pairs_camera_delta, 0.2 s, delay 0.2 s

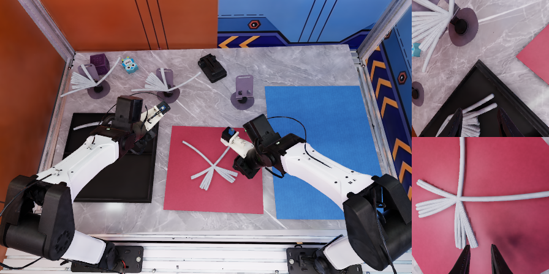R 102 84 843, -38 26 89, 63 -63 46, 24. L -196 -43 876, 6 -21 97, 61 78 13, 42. Camera 863, -2 -40 -92

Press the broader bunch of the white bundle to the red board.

R: position x=-3 y=-9 z=+11 rotation rx=+2.0 ry=-7.0 rz=+3.7 grip=-24 | L: position x=+38 y=+35 z=-23 rotation rx=-10.1 ry=+3.8 rz=-21.9 grip=-9
